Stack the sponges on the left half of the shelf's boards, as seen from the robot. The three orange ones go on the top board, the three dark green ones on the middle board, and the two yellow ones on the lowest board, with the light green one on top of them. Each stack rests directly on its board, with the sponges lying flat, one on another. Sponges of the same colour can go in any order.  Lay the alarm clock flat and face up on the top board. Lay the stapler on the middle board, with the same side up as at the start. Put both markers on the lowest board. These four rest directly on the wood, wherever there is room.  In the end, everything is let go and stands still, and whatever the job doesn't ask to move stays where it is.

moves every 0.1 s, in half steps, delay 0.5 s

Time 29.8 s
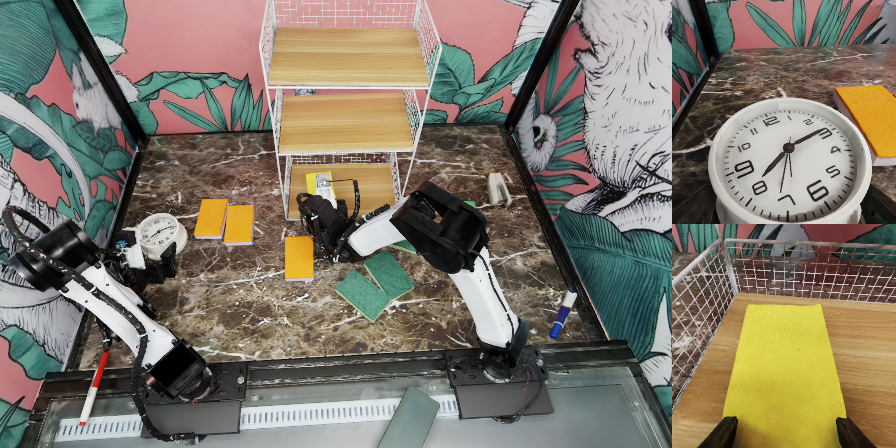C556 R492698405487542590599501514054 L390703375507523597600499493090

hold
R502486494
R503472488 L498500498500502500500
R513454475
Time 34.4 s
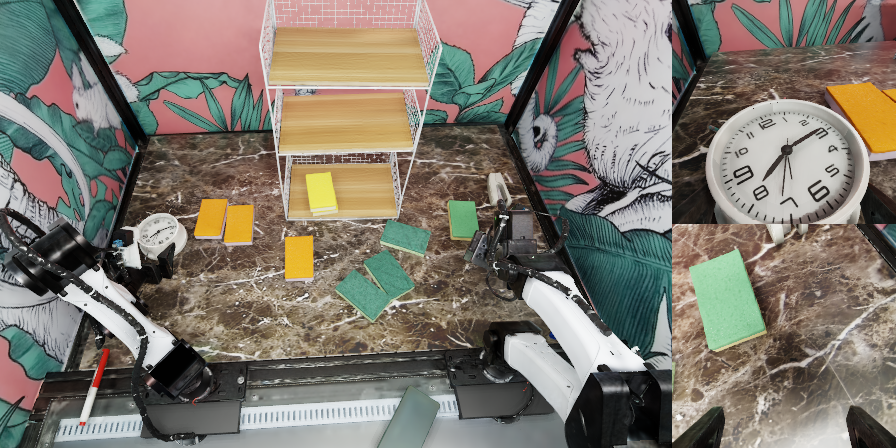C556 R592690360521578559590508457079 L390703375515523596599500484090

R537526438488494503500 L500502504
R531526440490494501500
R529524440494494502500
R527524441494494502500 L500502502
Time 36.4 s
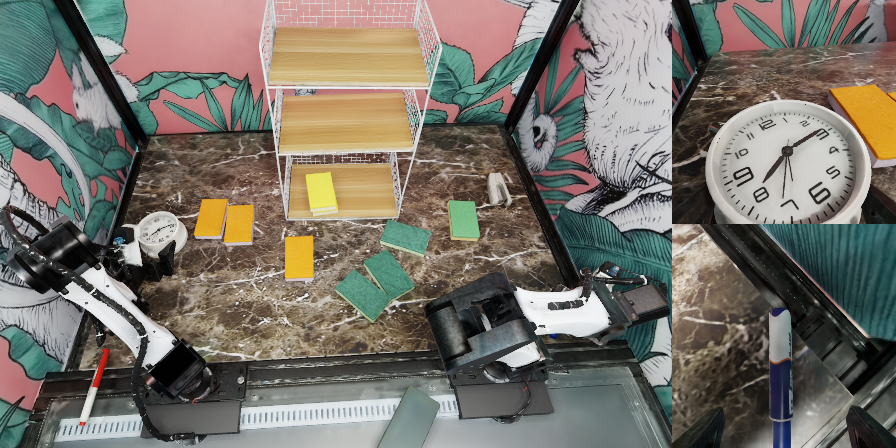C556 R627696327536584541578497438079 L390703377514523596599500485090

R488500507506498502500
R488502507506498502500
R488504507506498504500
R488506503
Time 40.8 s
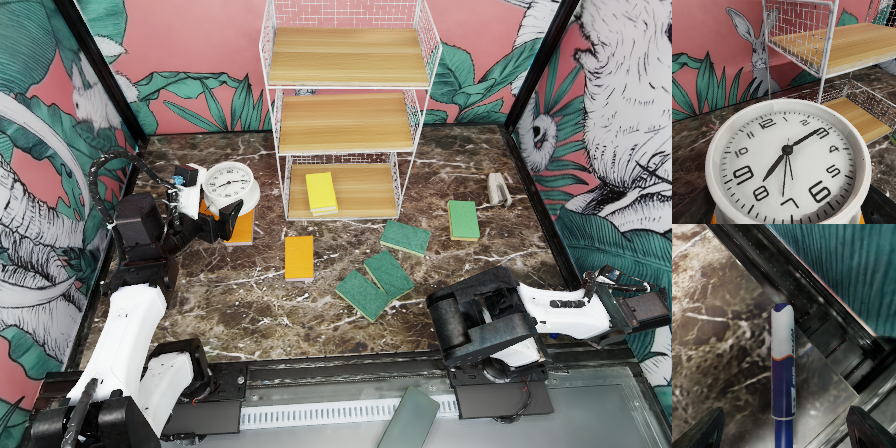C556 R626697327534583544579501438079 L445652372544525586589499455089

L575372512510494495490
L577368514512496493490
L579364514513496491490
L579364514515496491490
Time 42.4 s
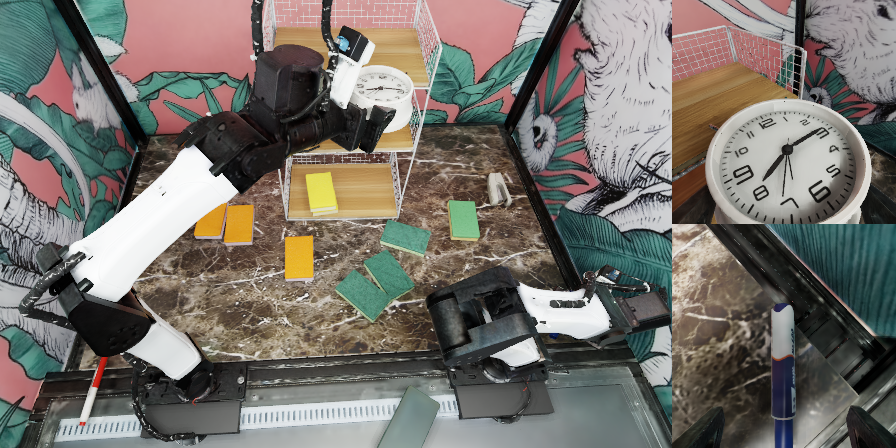C556 R626697327534583544579501438079 L513599376564529571574500433089

L488450501511496487490
L490456497509498488490
L494468496506500492490
L494480496504500494490
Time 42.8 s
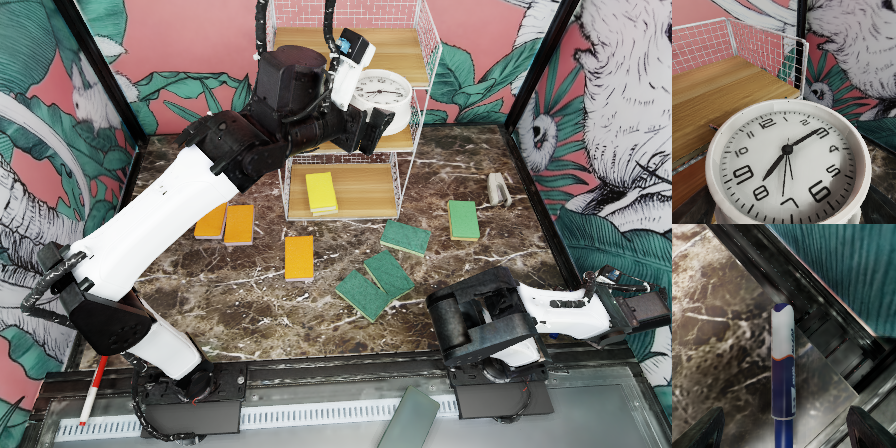C556 R626697327534583544579501438079 L513600376563531571575501434089

L496492498
hold
L502510502
L504514502
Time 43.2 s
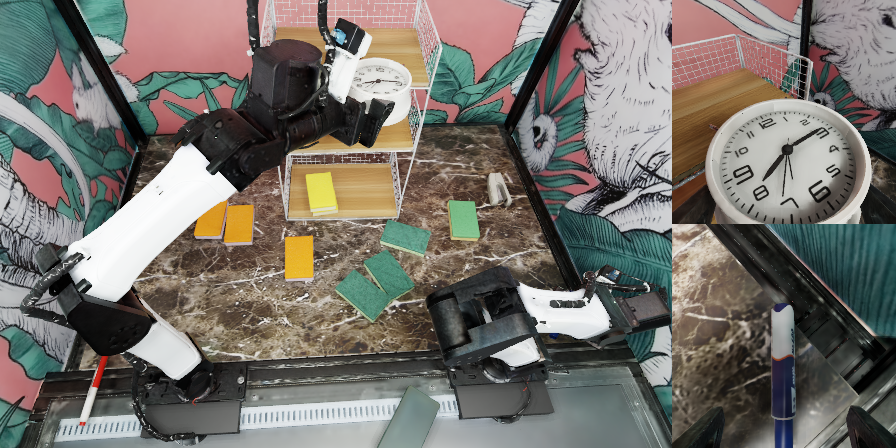C556 R626697327534583544579501438079 L512595376563526574576500435089

L504516502
L502514502
L504514502
L504514502
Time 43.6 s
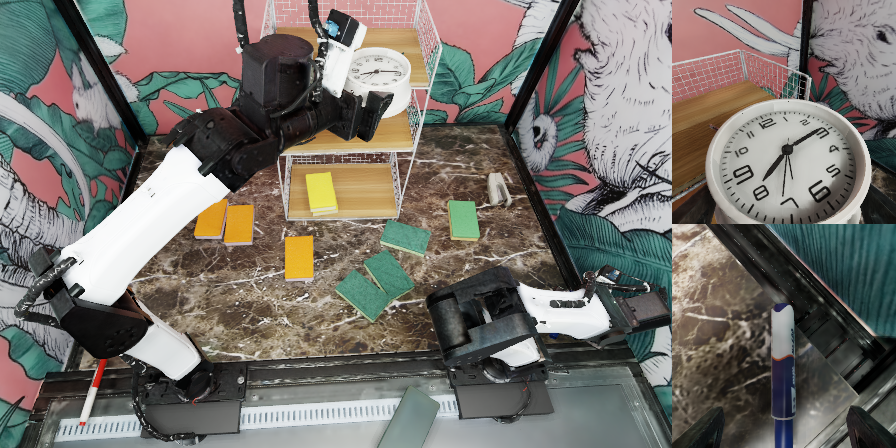C556 R626697327534583544579501438079 L511592376563522574576499435089

L502514502
L502512502
L502510502
L502506500
L500504502
L500504502
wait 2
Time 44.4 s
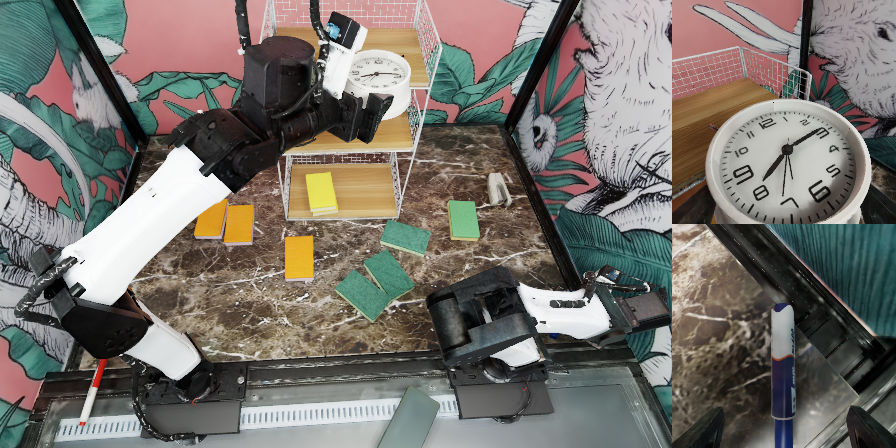C556 R626697327534583544579501438079 L511593376563522574576499435089

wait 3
R502504502500500500460 L503504512
R504510504500500500460 L505504526
R506516506500500500477 L509506549
R507520510 L515502561
R509522511 L520492571
R513522511500500496500 L522484575506506498490
R514514509 L519478555508506496490
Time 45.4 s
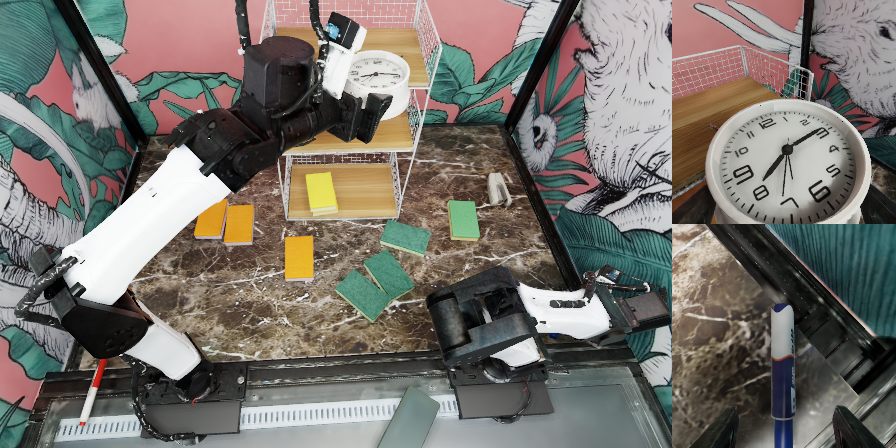C556 R626697327534583544579500438051 L511594377563523575577499436089

R516512509 L519478555508506496490
R516512509 L519480553508508498490
R516514509 L521478559508508496490
R514510509 L515488547506506500490
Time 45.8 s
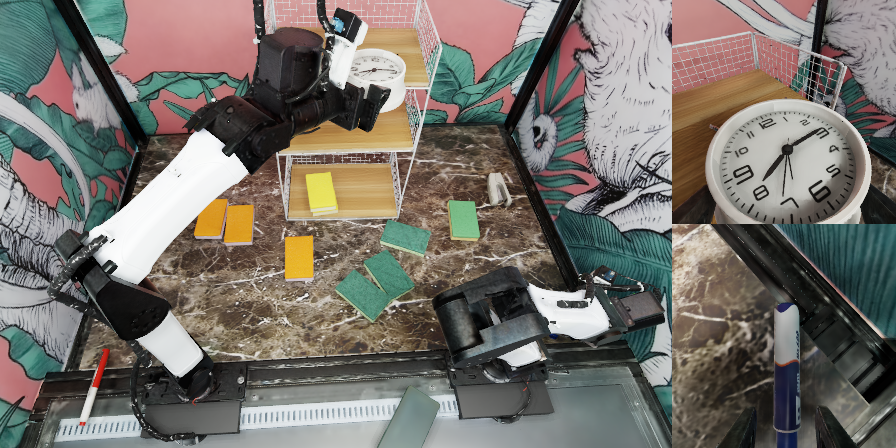C556 R626701328533583544579501439039 L512598388560527575578499438089

R512508509 L514498535504506500490
R512506507 L515496525504506500490
R510508507 L513492521506506500490
R508510504 L511490521506506500490
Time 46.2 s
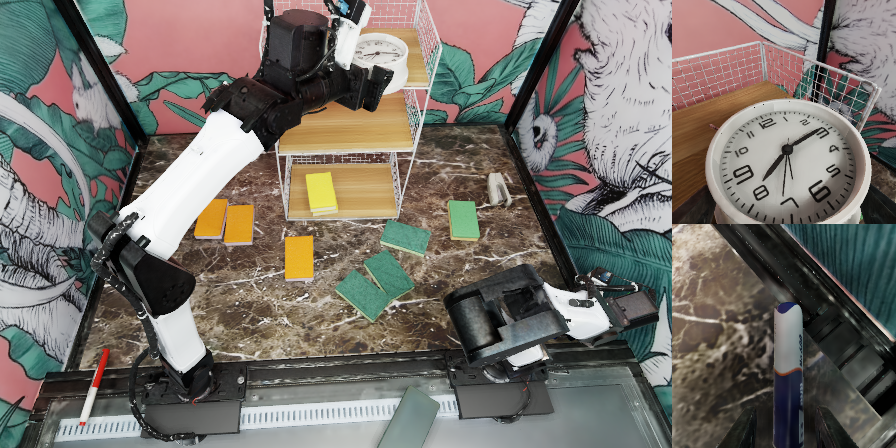C556 R627704330532584544580501440039 L514597399560525576578498438089

R508506504 L509492517506506500490
R508506504 L509494517504506500490
R508504504 L509494515504506500490
R506506504 L511496517504504500490
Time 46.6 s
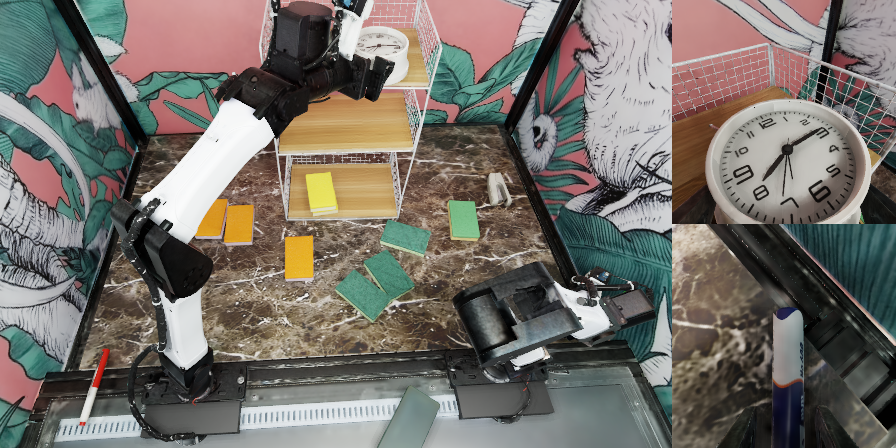C556 R628706331533583544580501440039 L515599406560525575578498438089

R506504504 L509496513
R504504502 L510496507
L508496504
L506496502
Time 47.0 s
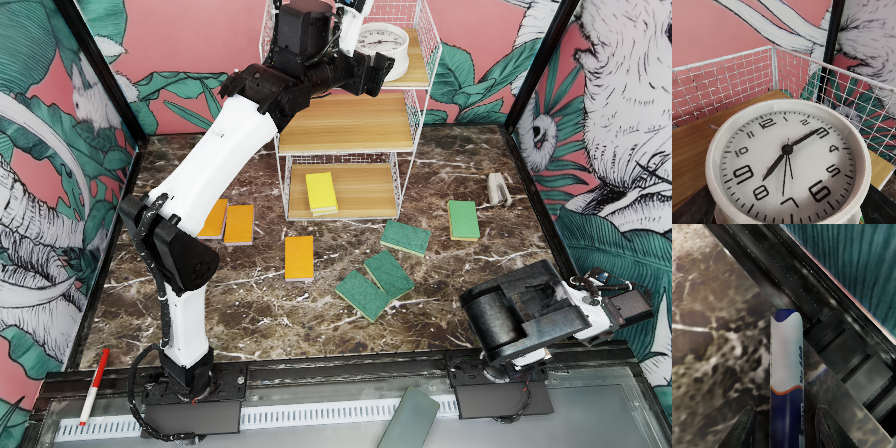C556 R629707331533583544579500439039 L516599409561525575578499437089

L506496502
L506496502
L506496502
L506496500
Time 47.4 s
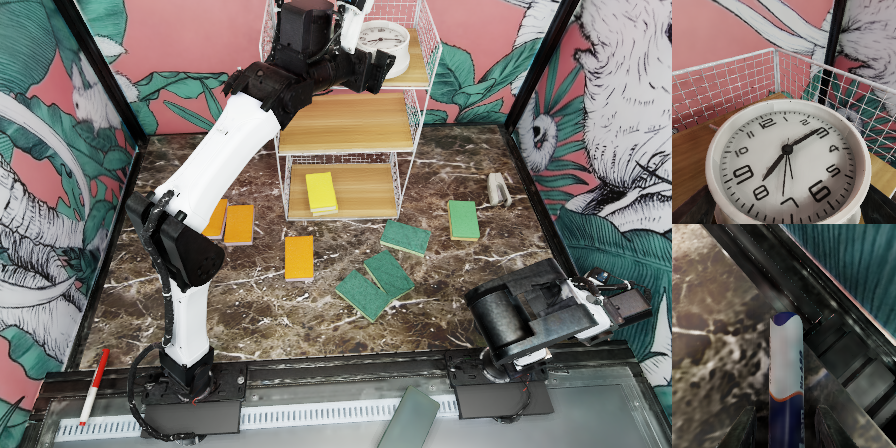C556 R629708332534583544579500439039 L516600411561524575578499437089

L504496498
L502496498
L500496498
hold
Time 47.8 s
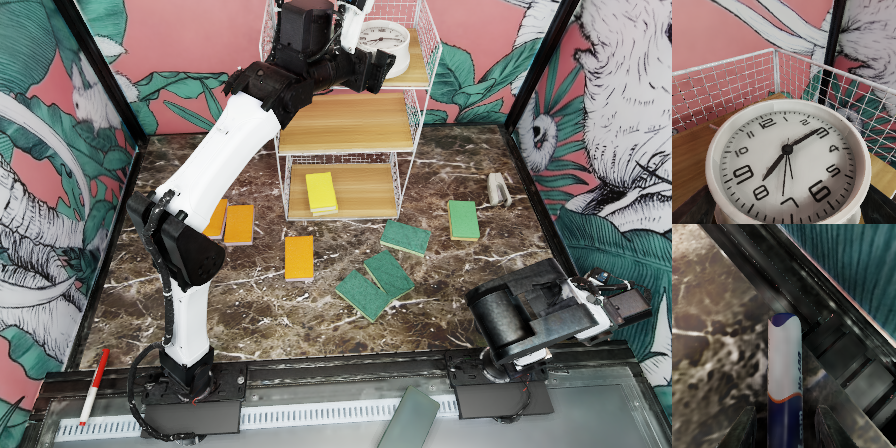C556 R629708332534583544579500439039 L516600412561524575578499437089

hold
hold
R500500500500500502461 L500498500500500500514
R500500500500500500461 L500498500500500500505
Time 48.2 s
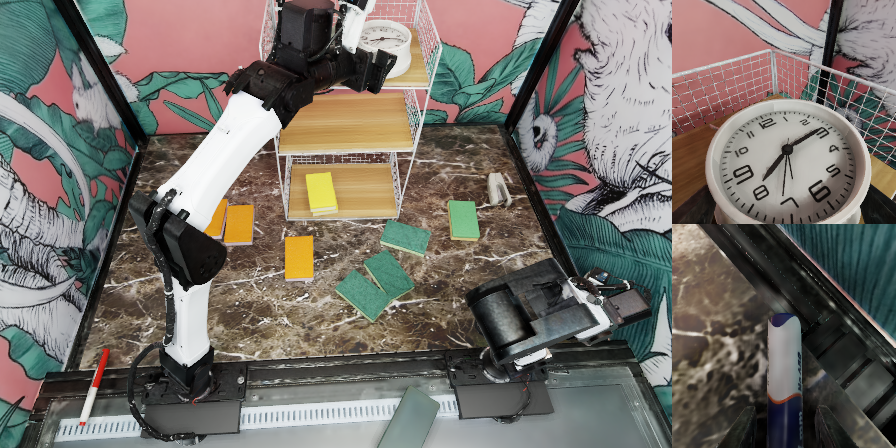C556 R629708332534583544579500439039 L517599412562524575577500436089

R500498500500498500480
R500498500500500500480 L500510500
R500498500500500500480 L502520502
L502522502494500504500
R496484502498498500490 L494520492
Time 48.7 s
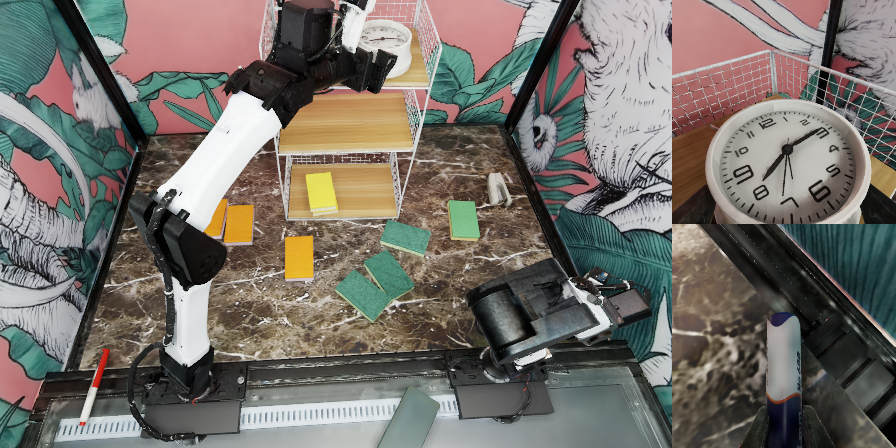C556 R629708332534583544579500439020 L517599411562523575577500436090

R494470504 L485518483
R485458519496492498490 L474512467
R482452533496488496490 L459482450
R469456548494484496490 L448466425504496498500
R461462552492486498490 L447462413508490498500
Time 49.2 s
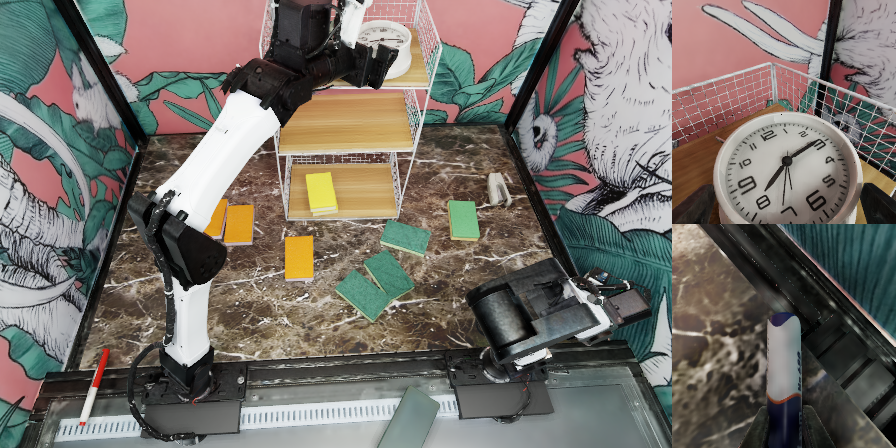C556 R629708332534583544579500439020 L517597411563521575577500436092

R457468550492488496490 L451480411508484498500
R462472544492490492490 L457496415508480500500
R474476533494496492490 L466504434506480500500
R476476531497498490490 L465522448502476500500
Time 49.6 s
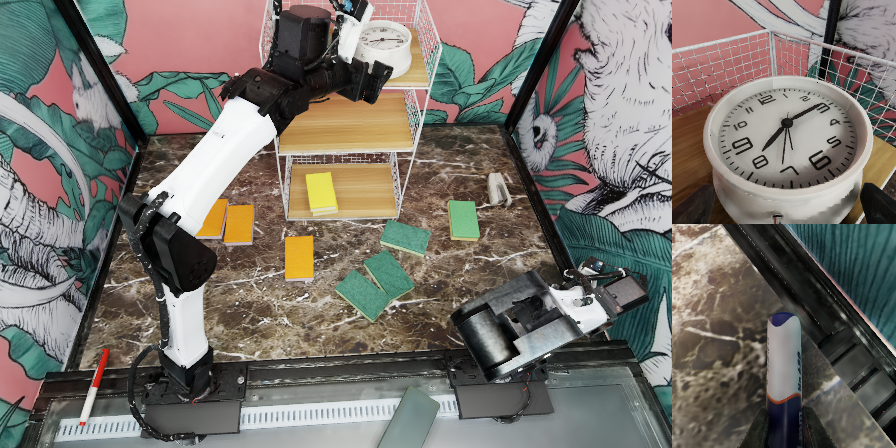C556 R626703336532583545584497445021 L514603408562528574577500436092

R474474535499498486490 L460534454502474498500
R474472537501496486490 L462542458500474498500
R474470535505496484490 L462544460500474496500
R474470535505496484490 L462540464502474492500
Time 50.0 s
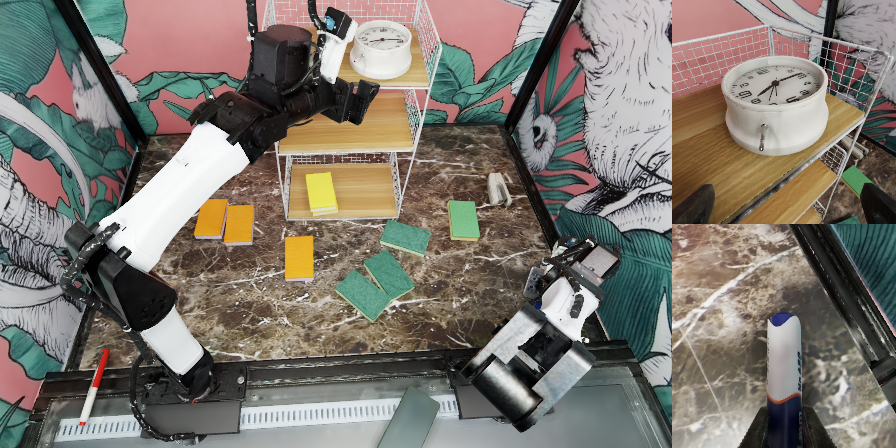C556 R617700345527585546591494459021 L507603394558528576579502439092

R474470535507496484490 L464540468502474492500
R468472536507494484490 L464544468502474492500
R466472536509494482490 L466546470502474492500
R468472536509494482490 L465546472502476492500
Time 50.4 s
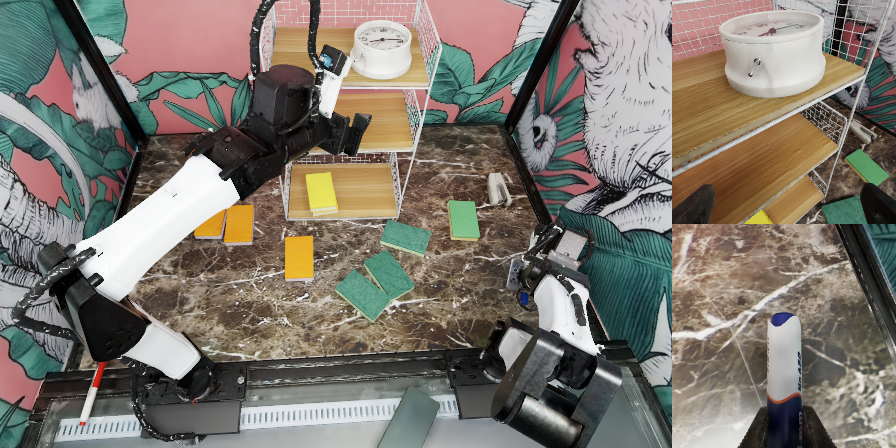C556 R609699350525585546594489468021 L504612385551531580584504445092

R466470538513496483490 L465550474502476492500
R464468542515494481490 L465550474503476490500
R464466544517494483490 L467548476502476492500
R455464548519494481490 L467550476502476492500
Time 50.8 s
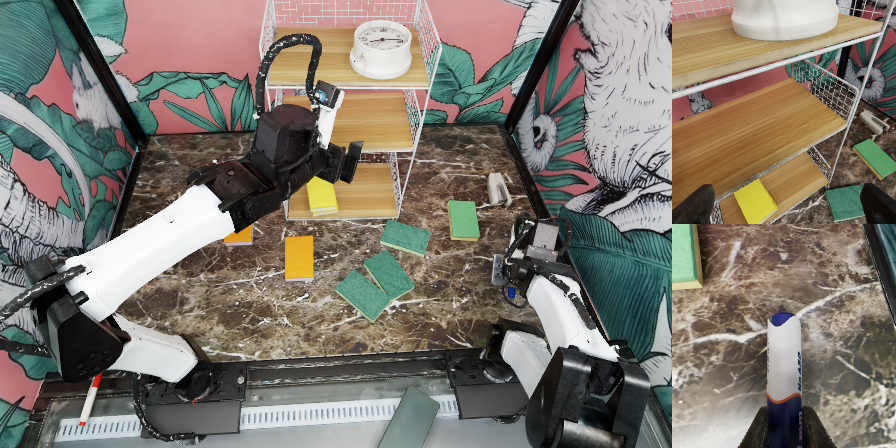C556 R600698354526584548596483478021 L500622379544532584588505453092

R447464551521492481490 L467554476503474490500
R445464551521490483490 L467552476502476492500
R445464551523490483490 L467552476502476492500
R439462553525490481490 L469548478503476490500
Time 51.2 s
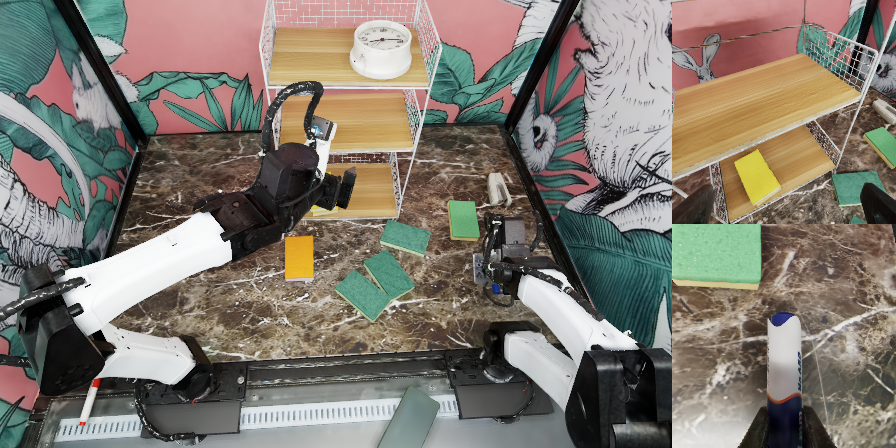C556 R591698357526583550597476490021 L497634375537534587591505459092

R429462552525486481490 L467552478503476490500
R427462554527486481490 L467558476502476492500
R427462554527486483490 L465560476502476492500
R427464554527484483490 L467558476502476492500
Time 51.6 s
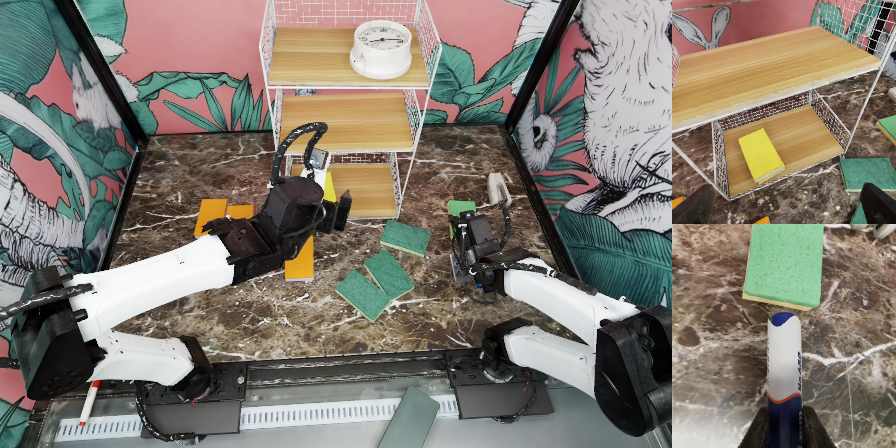C556 R580698361526580555595468502021 L494646370530536589594505467092

R423464552527484485490 L467560478502474492500
R419464552525480483490 L469562478500474492500
R419464550525480483490 L469568478500474494500
R417464549523478483490 L465572478500474496500
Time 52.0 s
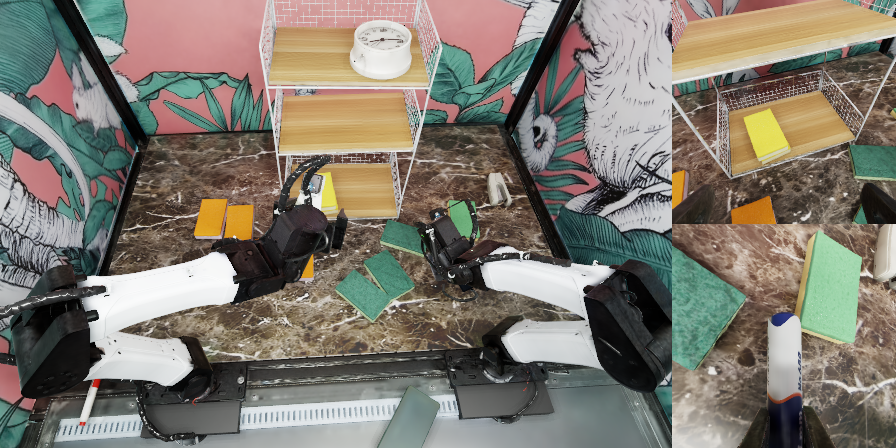C556 R568697365525574562590458514021 L491657366523537590596504473092

R415466547523478481490 L465574478500474496500
R415468545523478481490 L465570478502476496500
R413468545523478481490 L465570476502476496500
R419468544523478483490 L465566476502476496500
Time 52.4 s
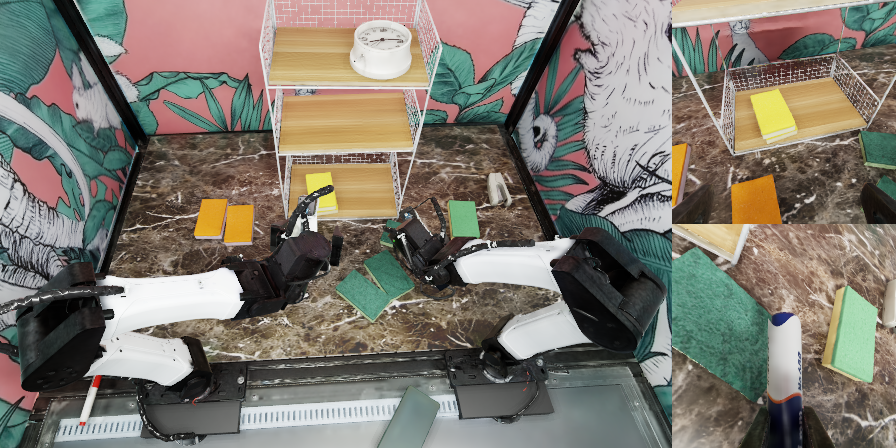C556 R555696370522568570583450523021 L488667362517537591598502481092

R426468542521480483490 L467560480502476496500
R442470535519484487490 L469544484504480496500
R450472531517488489490 L469536486504482498500
R456474528517490491490 L471528486506484498500
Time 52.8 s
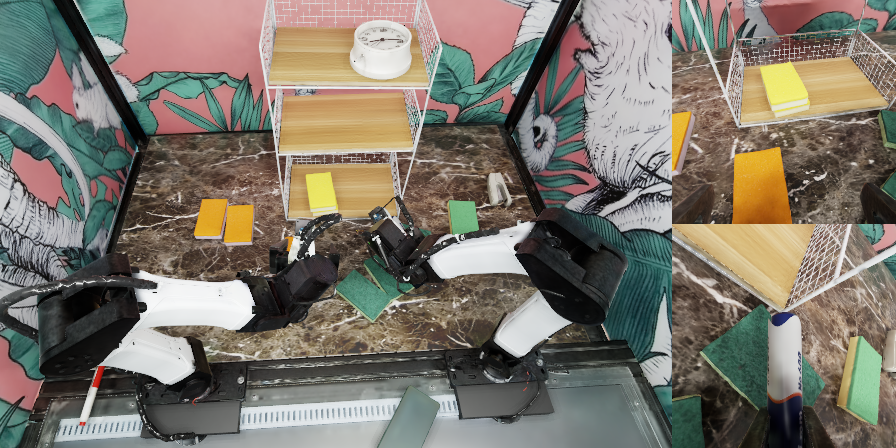C556 R541695375517563576574441532021 L485680358510540591599502488092

R459476526514492493490 L473526488506484500500
R465478524514492495490 L473524488504486502500
R471478522514494495490 L472520490504486504500
R473478521512496497490 L472516490504488504500
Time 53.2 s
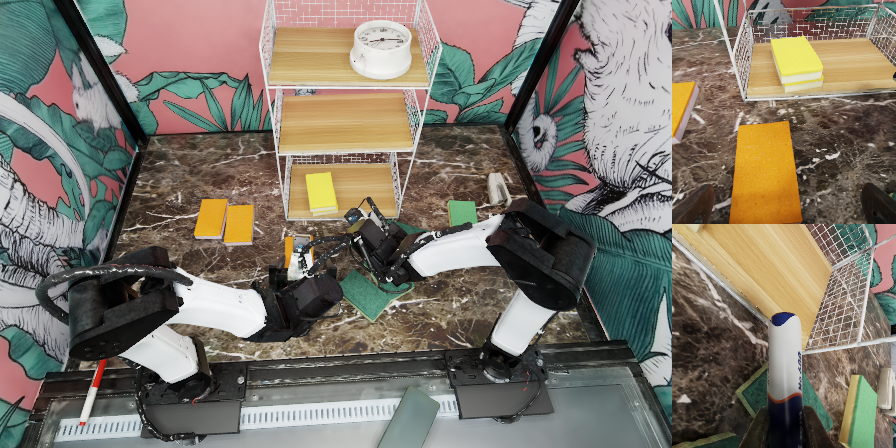C556 R530694378512558581565434538021 L483690355504541591600501495092

R473478521512498497490 L472518490506490506500
R473478521512498499490 L472518490506490508500
R475480519512498499490 L472518490504490508500
R481482515512500499490 L474512493504490508500
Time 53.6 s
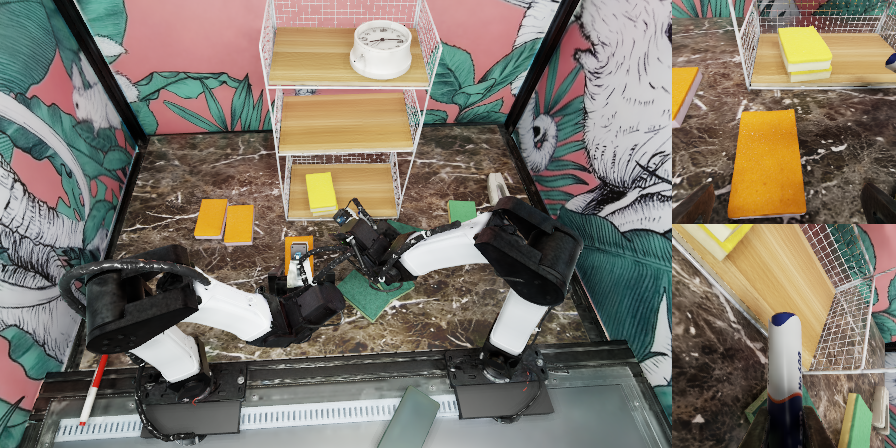C556 R525694380509555583559430540021 L482694354502542591600498499092

R485482515510502499490 L474504495506492508500
R489480513510502501490 L476502495505494510500
R493480514510504503490 L476502497505494510500
R495482514510504503490 L476502497505494510500
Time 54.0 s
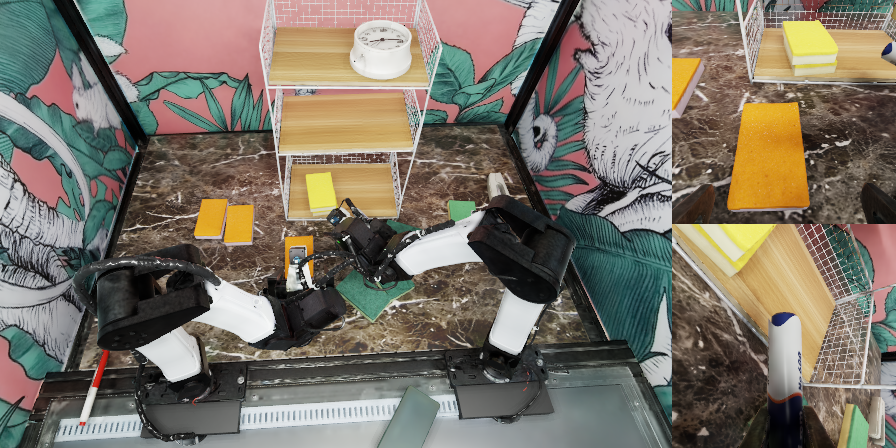C556 R521693381507554584556428541021 L482697353500542591600497501092

R495482512510504503490 L476502497505494510500
R495484512508504502490 L478502495503496510500
R496490508 L484502497502496508500
R498496504 L490502497
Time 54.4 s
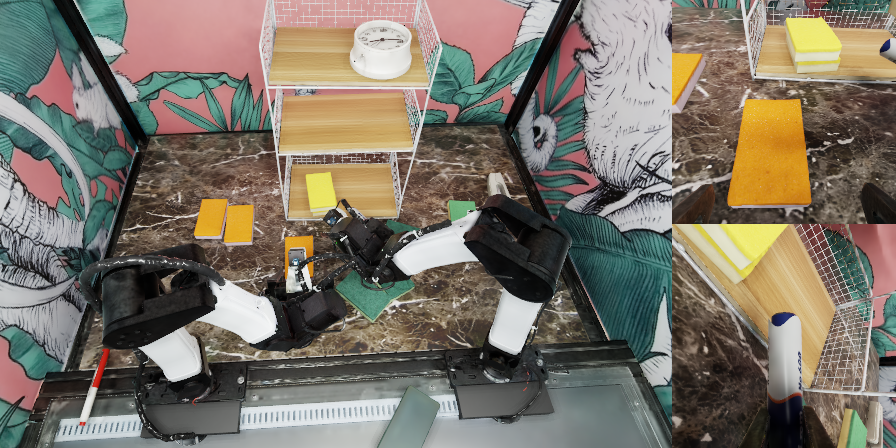C556 R520693381506553584555427542021 L482697353499542591600496502092

L496500500
hold
hold
L504500500
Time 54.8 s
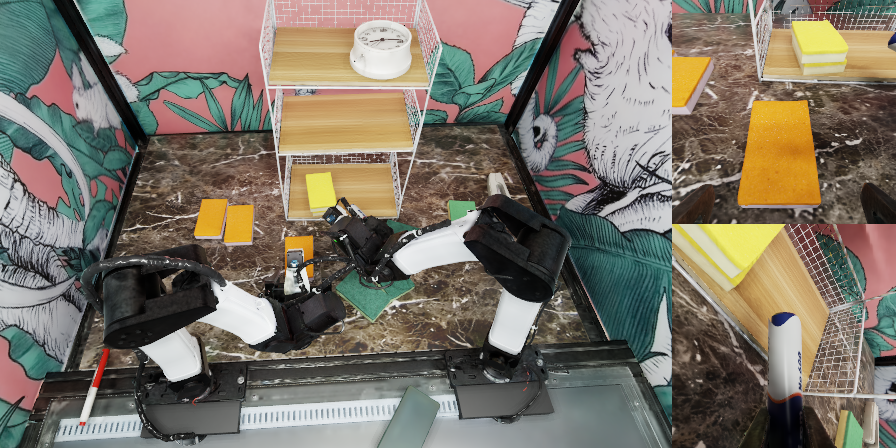C556 R520691383507550586556427539021 L480697352497540592600499504092

L504498500
L506498500
L506498500
L506498500
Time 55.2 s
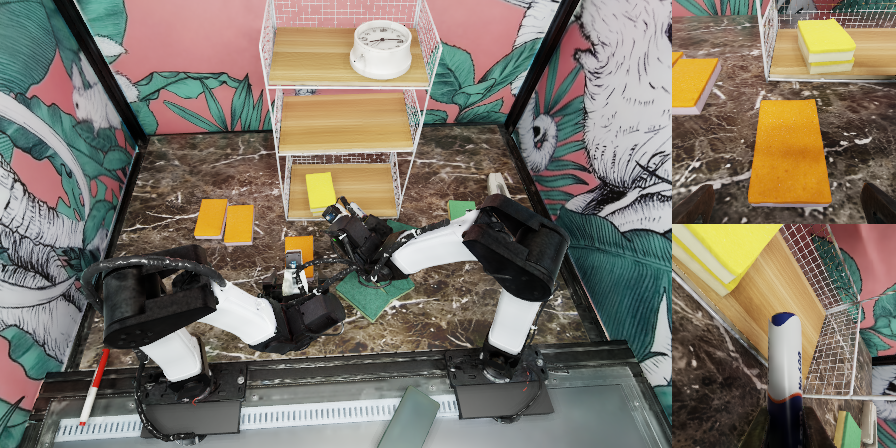C556 R519691383507549587556426537021 L478698352495540592600501505092

L504498502
hold
hold
hold
R501506512 L502504502500500498493
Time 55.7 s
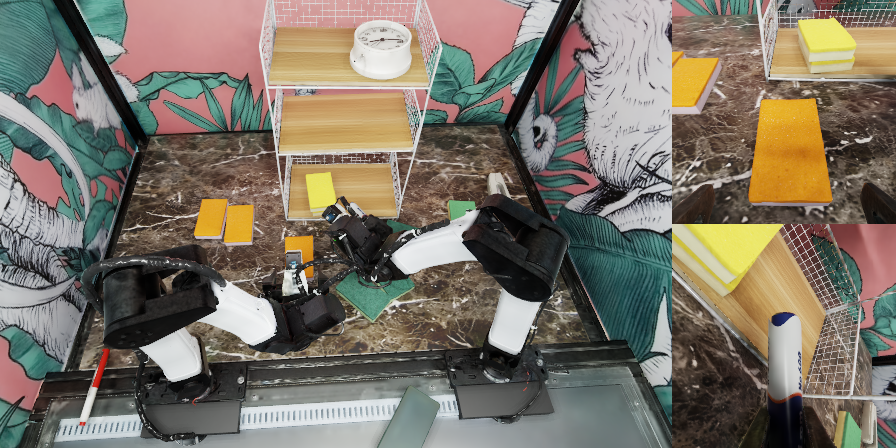C556 R519691383507549587556426537021 L478698352495540592600501505092

R503510526 L502506504500502498493
R505516550 L502512506500502498495
R504516568 L500514506
R503510586 L496520508
R497508594504494504490 L494522508
R494502580504494504490 L494520506
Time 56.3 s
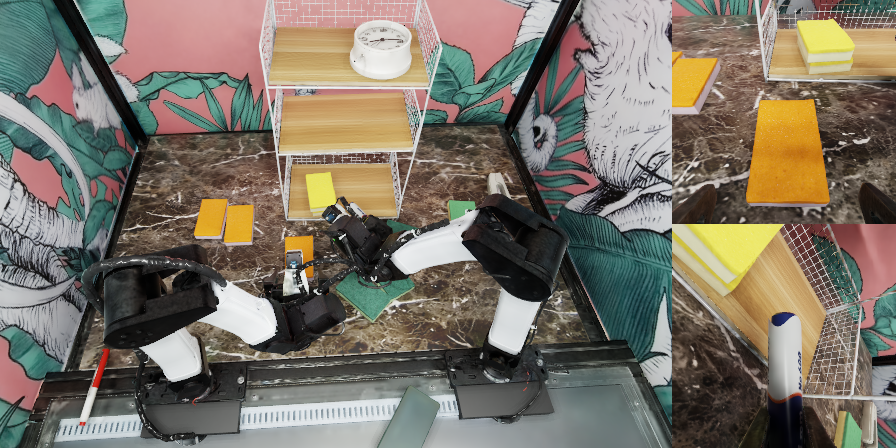C556 R519691383508550587556426537021 L479698352495540592600501505088

R492500580504492504490 L496520506
R491500584504492504490 L496522506
R495500592504492504490 L496524508
R499502596502494502490 L496526508
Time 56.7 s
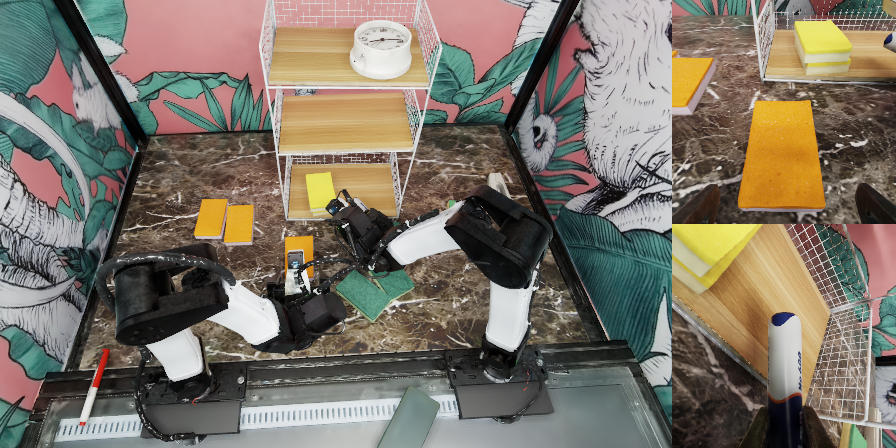C556 R522696393511551586556426537021 L479699353495539592600500505085

R499500592502494502490 L498526508
R497496584502492502490 L498524508
R496496566502492502490 L498520506
R499500554502492502490 L498516506
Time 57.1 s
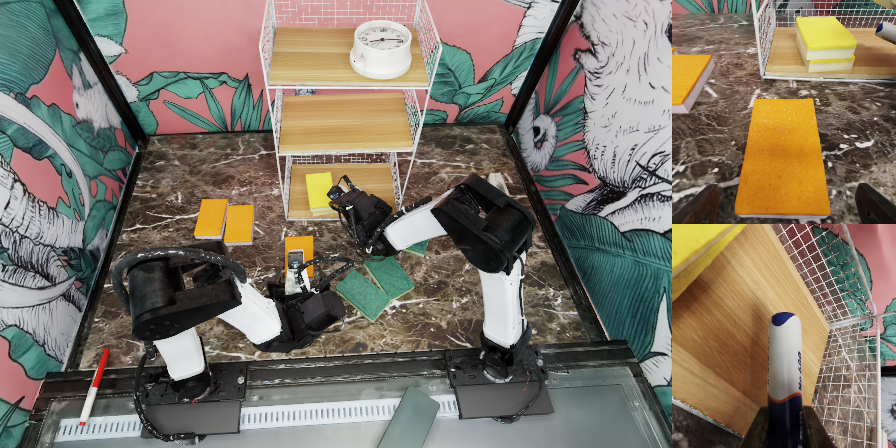C556 R522698405510550586556426537021 L479701355495538592600500506085

R495502546502494502490 L498516504
R498502542502494502490 L498516504
R498500538 L496516502
R500496534 L496514502
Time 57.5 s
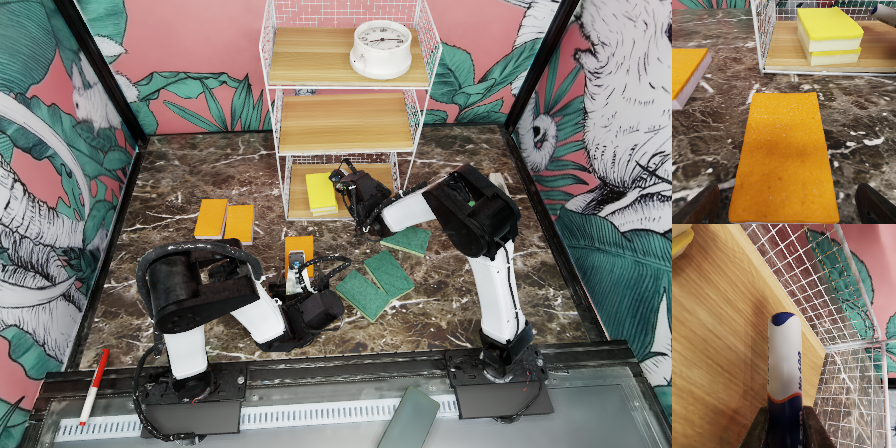C556 R523700418510550586556426537021 L479704356495539592600501506085

R500496532 L496514502
R500496530 L494514502
R500498530 L494514500
R500498530 L494512500
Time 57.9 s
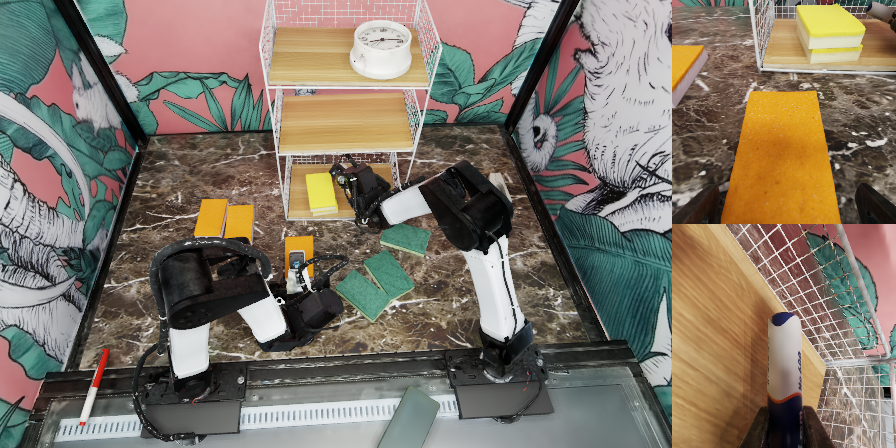C556 R523701424509550586556426538021 L479706357495538592600500506085

R501498524 L494510500
R501496518 L494510498
R501494512 L494510498
R501494512 L492510498
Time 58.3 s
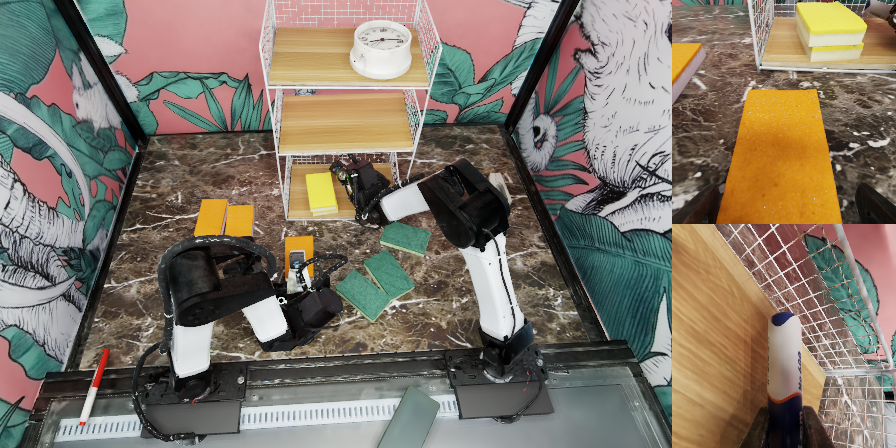C556 R523702427508550586556426538021 L479707358495538592600500506085

R501494512 L494508498
R501494512 L498504498
R500494508
R498498504
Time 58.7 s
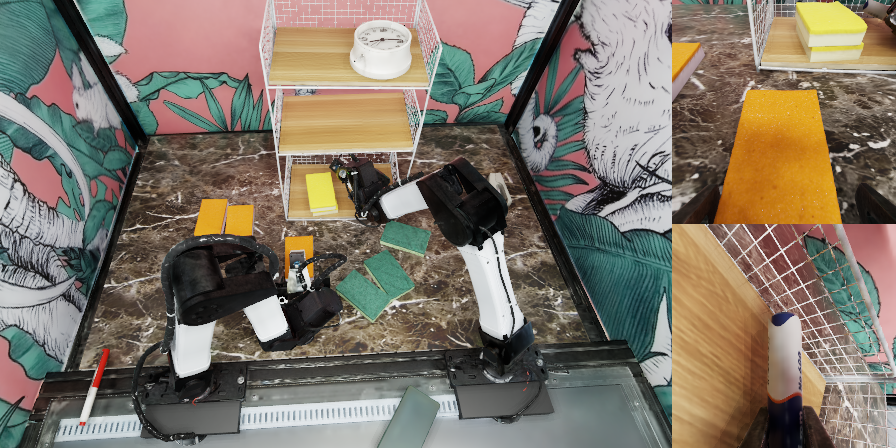C556 R523702429508550586556426538021 L480707358495538592600499505085

hold
hold
hold
hold
